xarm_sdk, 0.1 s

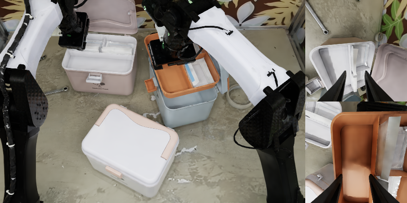R 392 -42 210, 28 6 -96, 24 -97 1, 60. L 515 210 174, 35 -4 -93, 93 -12 36, 42. Camera -98 16 789, 54 -2 -84, -3 -100 0
right.set_servo_cartesian([392.2, -42.4, 210.1, 179.6, -16.9, 14.0])
right.set_gripper_position(534)
left.set_servo_cartesian([514.9, 210.2, 173.8, 159.1, -0.2, 82.6])
left.set_gripper_position(375)

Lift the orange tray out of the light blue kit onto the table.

right.set_servo_cartesian([390.0, -42.3, 207.6, 179.2, -16.5, 14.1])
right.set_gripper_position(850)
left.set_servo_cartesian([514.6, 210.5, 173.6, 159.1, -0.2, 82.5])
left.set_gripper_position(374)
